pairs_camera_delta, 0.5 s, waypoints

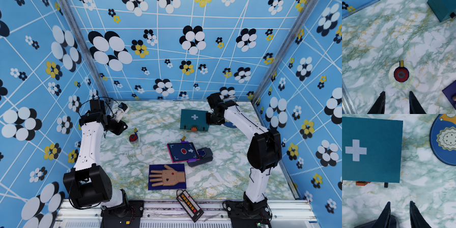R 249 51 930, 4 33 94, 100 2 -4, 27. L -253 64 814, 29 13 95, 86 40 -32, 33. Camera 883, 0 -64 -77

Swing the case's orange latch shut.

R: position x=-5 y=+10 z=-14 rotation rx=-1.6 ry=-2.1 rz=-0.8 grip=-1 | L: position x=+0 y=+0 z=-1 rotation rx=-0.2 ry=-0.4 rz=-0.6 grip=+1
